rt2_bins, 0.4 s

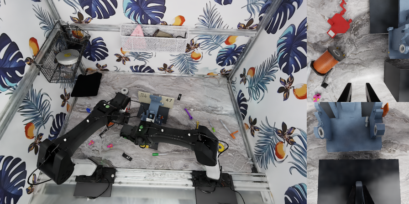R 197 40 119, 47 -10 -87, -25 -97 -3, 10. L 267 183 156, 37 -4 -93, -22 -97 -4, 20. Camera -144 17 936, 56 0 -83, 3 -100 2

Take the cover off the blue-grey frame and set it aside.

0 127 118 146 125 127 129 255 144 99 129 122 125 136 201
